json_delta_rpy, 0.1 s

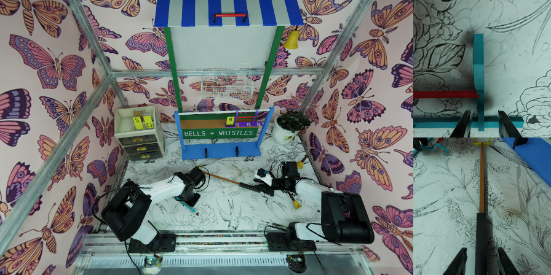R 251 -186 69, 28 76 -59, 94 -34 1, 30. L 183 149 26, 5 -3 -100, -58 -82 0, 26. Camera -115 62 903, 63 0 -78, -1 -100 -1

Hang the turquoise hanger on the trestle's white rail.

{"left": {"position": {"x": -1.1, "y": 0.8, "z": -3.0}, "rotation": {"roll": 0.3, "pitch": 0.4, "yaw": 0.0}}}
